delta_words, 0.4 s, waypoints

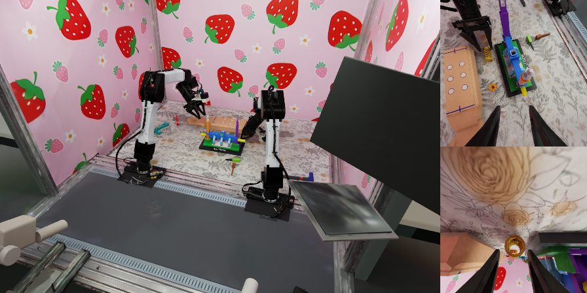R 134 836 1295, -48 86 18, -33 1 -94, 45. L -101 710 1305, 54 76 -35, -54 0 -84, 45. Camera 872, 0 58 82, 100 0 0

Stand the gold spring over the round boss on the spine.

R left 5 down 20 near 2 tipnear 1 open 1 L away 1 tipaway 0 open 1
